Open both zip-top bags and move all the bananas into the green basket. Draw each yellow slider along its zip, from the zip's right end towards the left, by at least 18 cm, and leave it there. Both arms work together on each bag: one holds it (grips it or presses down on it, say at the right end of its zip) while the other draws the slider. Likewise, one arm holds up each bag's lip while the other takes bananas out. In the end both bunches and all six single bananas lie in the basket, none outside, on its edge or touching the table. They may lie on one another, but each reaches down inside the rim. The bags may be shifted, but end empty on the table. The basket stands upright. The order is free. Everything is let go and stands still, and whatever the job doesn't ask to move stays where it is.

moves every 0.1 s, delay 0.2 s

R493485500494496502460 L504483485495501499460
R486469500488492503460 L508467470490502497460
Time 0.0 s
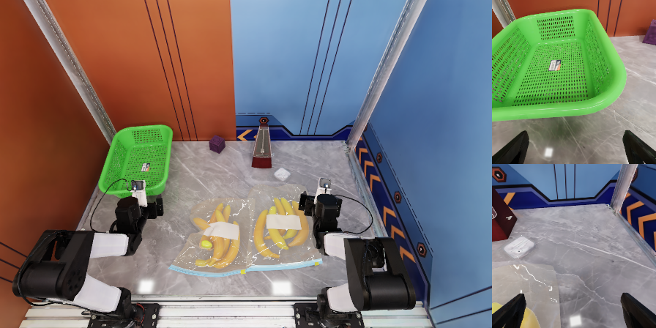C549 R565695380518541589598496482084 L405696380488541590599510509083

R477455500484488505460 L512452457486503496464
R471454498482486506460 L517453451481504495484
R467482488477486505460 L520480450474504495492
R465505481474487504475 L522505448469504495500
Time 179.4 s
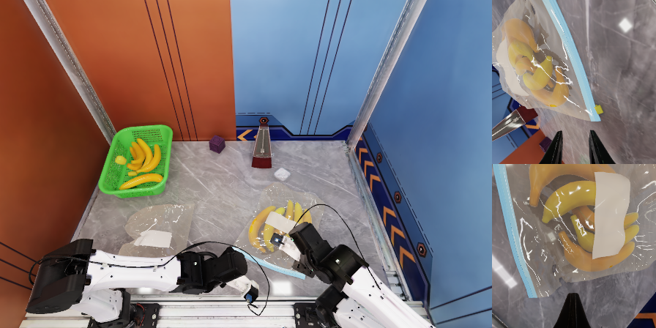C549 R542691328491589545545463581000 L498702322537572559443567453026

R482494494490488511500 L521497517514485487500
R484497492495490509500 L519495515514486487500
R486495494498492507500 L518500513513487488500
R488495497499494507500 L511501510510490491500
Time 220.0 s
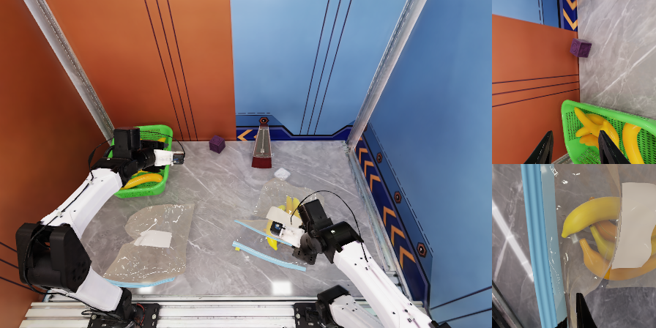C549 R538692330481593531539478589008 L433657400529557577494581442044

L530500474501503504500
L524500478501502503500
L522499478501501503500
L522498478502501503500
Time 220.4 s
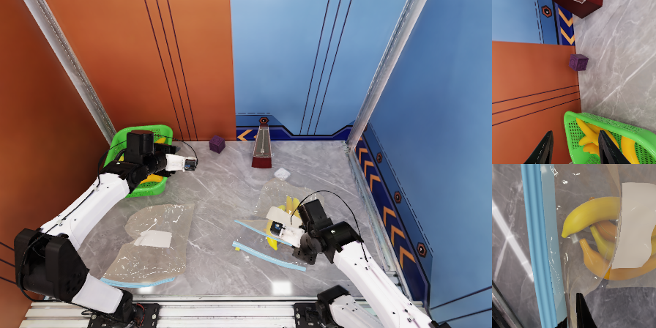C549 R538692330481593531539478589008 L445656393532557575488581443044

L526499474502502504500
L521500477501502503500
L518500478502502503500
L519502476502502503500
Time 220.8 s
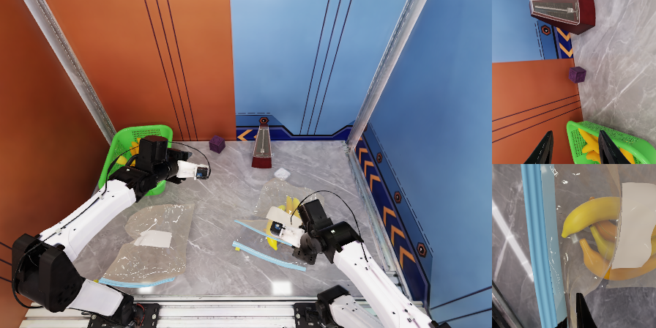C549 R538692330481593531539478589008 L456655386534557575482582446044

L524503471502503503500
L520500476502503502500
L518500477502503502500
L518502476503503502500
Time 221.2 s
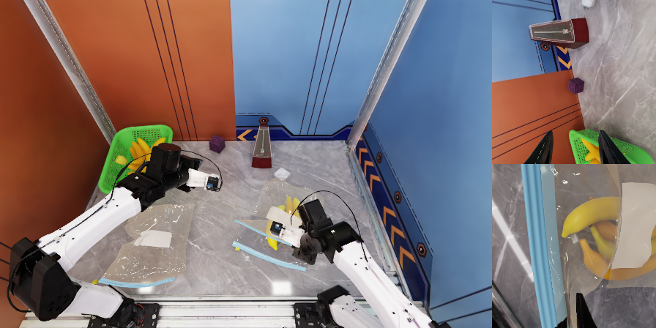C549 R538692330481593531539478589008 L465656379537557573477582448044

L521504471503504503500
L518503475503503502500
L516501477503503501500
L516502476504503501500
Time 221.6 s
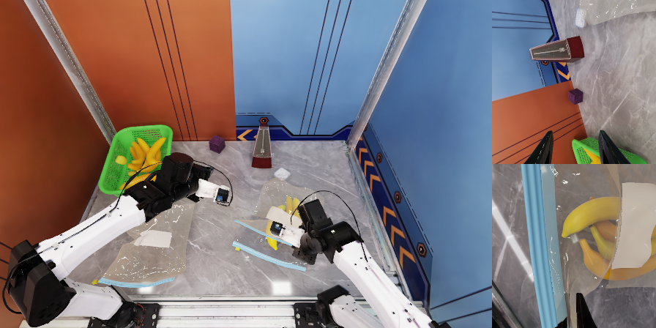C549 R538692330481593531539478589008 L473658370541558571471582451044

L521504470504505501500
L516502476504504501500
L515503478504504501500
L515505477504504501500
